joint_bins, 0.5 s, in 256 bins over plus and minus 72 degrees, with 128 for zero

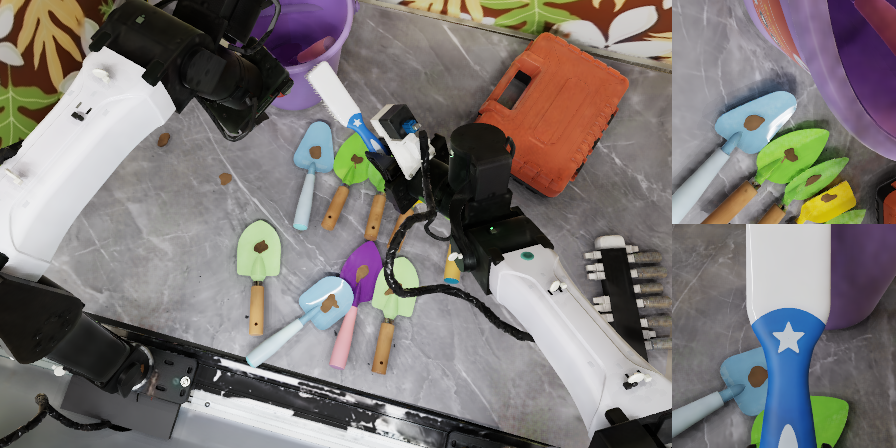R joints 29 103 64 7 -27 -16, 397 7 149, 44 75 -50, 86 -51 0, 22. L joints -16 107 102 -62 6 -73, 416 168 191, 33 -20 -92, 76 -52 39, 46. Camera 146 3 756, 21 6 -98, 25 -97 0

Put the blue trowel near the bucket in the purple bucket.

128 128 128 128 128 128 0 109 113 92 147 105 145 128
